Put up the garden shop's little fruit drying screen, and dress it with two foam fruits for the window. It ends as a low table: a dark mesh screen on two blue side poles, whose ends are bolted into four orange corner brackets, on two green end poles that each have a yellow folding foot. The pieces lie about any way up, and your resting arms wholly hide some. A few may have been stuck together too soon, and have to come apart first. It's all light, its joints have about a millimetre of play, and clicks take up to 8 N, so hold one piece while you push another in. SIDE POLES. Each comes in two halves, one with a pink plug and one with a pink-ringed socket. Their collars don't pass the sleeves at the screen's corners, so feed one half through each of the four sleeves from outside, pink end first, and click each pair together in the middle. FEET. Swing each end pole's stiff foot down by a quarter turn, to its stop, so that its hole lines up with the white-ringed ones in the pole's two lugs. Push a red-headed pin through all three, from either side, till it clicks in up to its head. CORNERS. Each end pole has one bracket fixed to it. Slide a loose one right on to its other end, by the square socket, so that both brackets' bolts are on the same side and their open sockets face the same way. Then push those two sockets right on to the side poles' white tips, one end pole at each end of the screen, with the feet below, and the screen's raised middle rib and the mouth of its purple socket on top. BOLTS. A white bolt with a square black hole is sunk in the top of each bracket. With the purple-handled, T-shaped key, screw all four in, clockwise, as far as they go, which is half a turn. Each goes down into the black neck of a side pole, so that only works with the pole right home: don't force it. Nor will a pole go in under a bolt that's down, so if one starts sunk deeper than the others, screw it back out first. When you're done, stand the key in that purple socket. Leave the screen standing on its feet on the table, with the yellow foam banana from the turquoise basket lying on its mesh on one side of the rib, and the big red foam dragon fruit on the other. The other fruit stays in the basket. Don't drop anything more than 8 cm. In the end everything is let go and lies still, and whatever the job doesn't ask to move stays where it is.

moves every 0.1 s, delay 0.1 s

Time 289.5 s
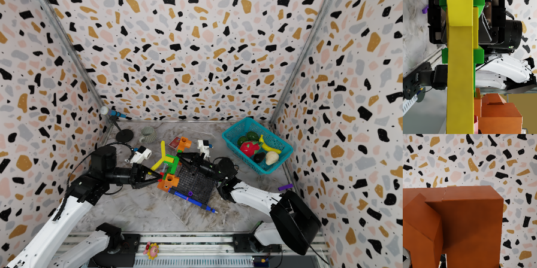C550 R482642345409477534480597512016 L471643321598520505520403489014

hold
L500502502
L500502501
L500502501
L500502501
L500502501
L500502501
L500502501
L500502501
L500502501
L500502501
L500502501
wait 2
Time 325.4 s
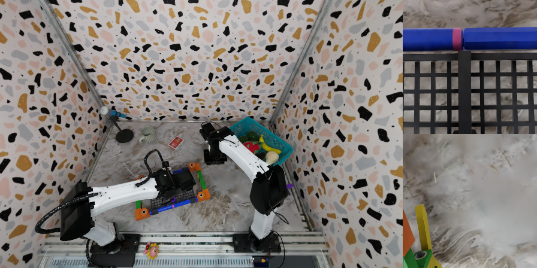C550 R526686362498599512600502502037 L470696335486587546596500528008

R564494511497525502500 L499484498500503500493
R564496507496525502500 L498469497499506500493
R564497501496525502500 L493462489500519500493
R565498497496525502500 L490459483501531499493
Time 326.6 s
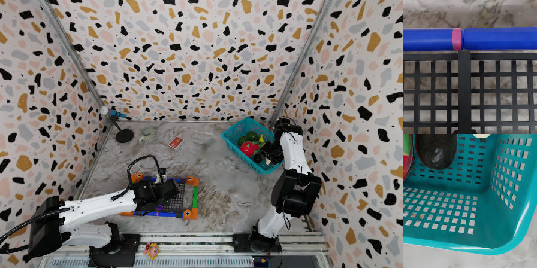C550 R595685359497599510564509423037 L463698328499587549600503495008

R548526468499524504500 L514500501500504497493
R546532470500523504500 L513500501499504497493
R537540471500521503500 L512500501499503497493
R532544474501519503500 L509499501500502498493
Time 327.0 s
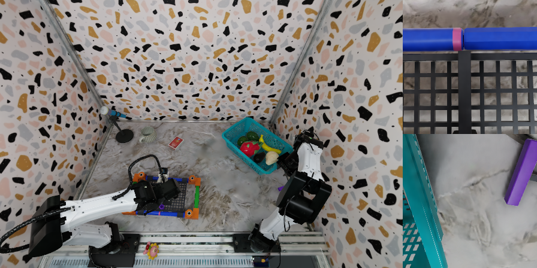C550 R609693348495599509544510411037 L465698328501587549600502493008

R524539479502515502500 L507497501
R520531483502513501500 L504496501
R513518493502508500500 L503496501
R506509498502505500500 L502496502
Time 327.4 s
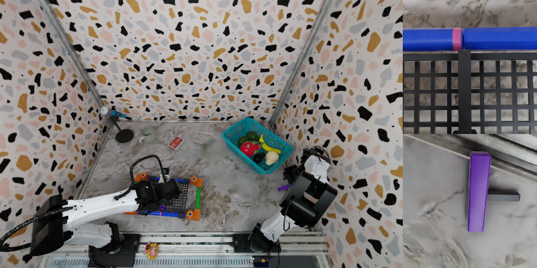C550 R616704341495599511531512406037 L466699328502587548600502492008

R502505501 L502496501
R499505499 L501497501
R498504498
R498504497498502502500
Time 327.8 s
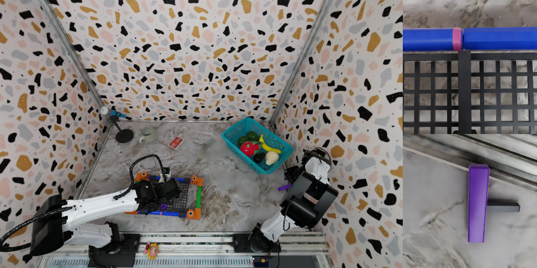C550 R616704342496599513530513406037 L466698329503587549600501492008

R498504496
R498504497
R498504497
R498503497
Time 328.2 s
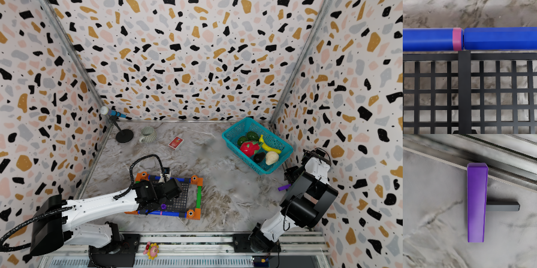C550 R616704342496599512529513405037 L466698329503587549600501492008

R498503498
R499503498
R499502498
R500502499
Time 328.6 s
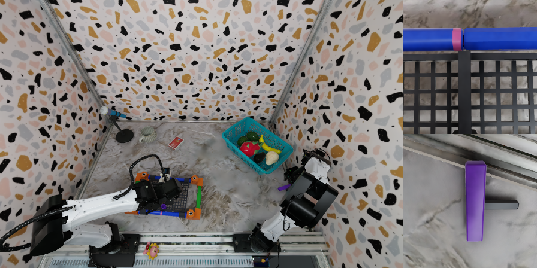C550 R616705342495599512529512405037 L466698329503587549600501492008

hold
hold
hold
hold
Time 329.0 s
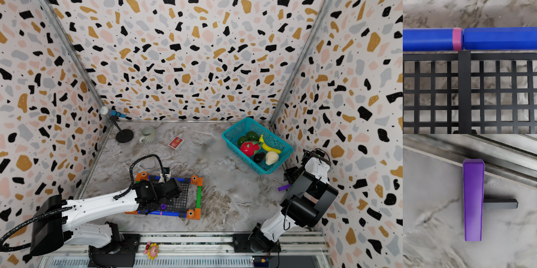C550 R615705341495599511529512405037 L466698328503587549600501492008

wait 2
R501509501 L500501500
R501520502 L500503500
R501528503 L500504500
R502529505501500498500 L500505500
R504520507503500497500 L500505500
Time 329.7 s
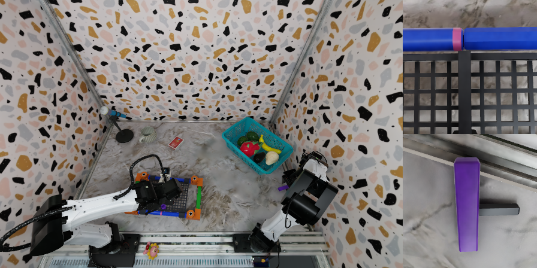C550 R614714340493599509528510405037 L466698328503587549600501492008

R505515508503500496500 L500506500
R505513508503500496500 L500507500
R503513508502500497500 L500508501
R503513506 L499509501
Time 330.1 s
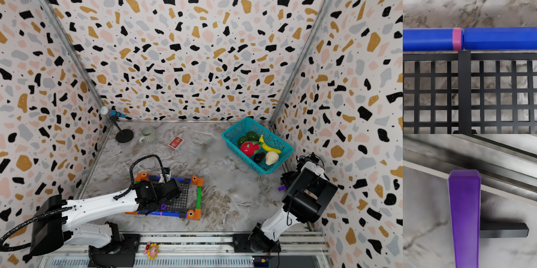C550 R615717341494599510528511405037 L467698328503587549600501492008

R502508506 L498509500
R502508505 L498511500
R501508505 L497512500
R500510504 L497514500
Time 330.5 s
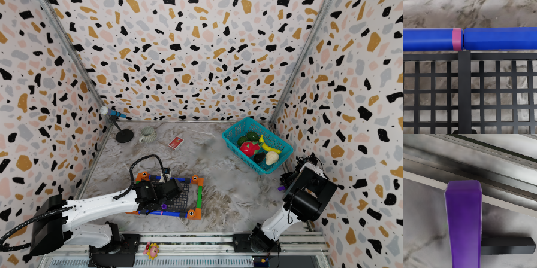C550 R616720342495599511527512405037 L467698329504587549600500492008

R500508504 L496514499
R500505504 L496514499
R500502504 L495514499
R500501504 L496513499
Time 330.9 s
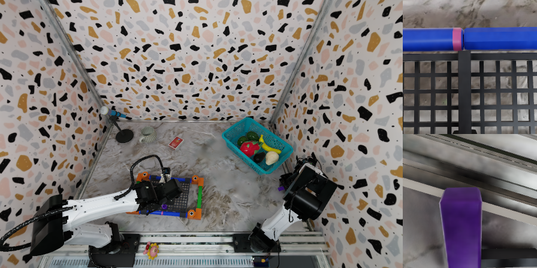C550 R616721342495599511527512405037 L467698329505587549600500492008

R499501503 L496513499
R499501502 L496512499
L496512499
L496510499
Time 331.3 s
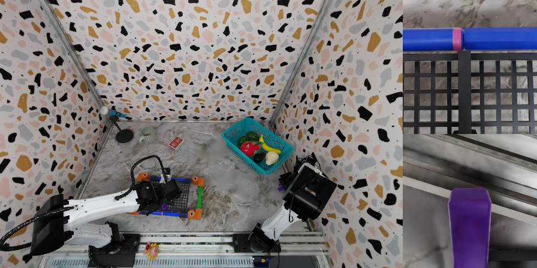C550 R615722343495599511528512405037 L467700328504587549600500492008

L497506500
L499502500
L498503499
L498503499
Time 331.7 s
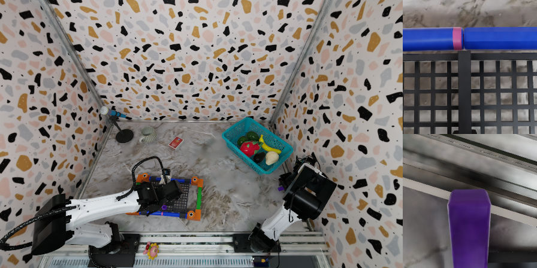C550 R616722343496599511528512405037 L467701329504587550600500492008

L498502499
L498502499
L498502499
L498502499
L498502499
L498502499
L498502499
L499501499
L499501499
L499501499
L499501499
L499501499
L499501499
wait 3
R500499500500500500469 L499501499499501500516
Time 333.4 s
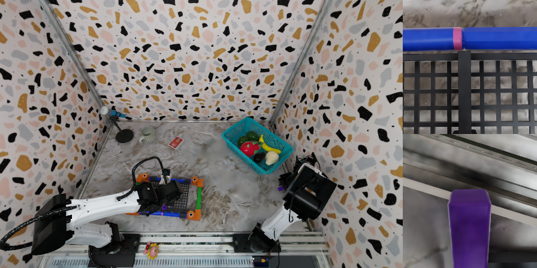C550 R616722343496599511528512405030 L467701329503587550600501492009

R500499500500500500469 L499501499499501500516
R500499500500500500485 L499501499499501500513
R500499501500500500490 L500501498
R500499500500500500490 L500501498
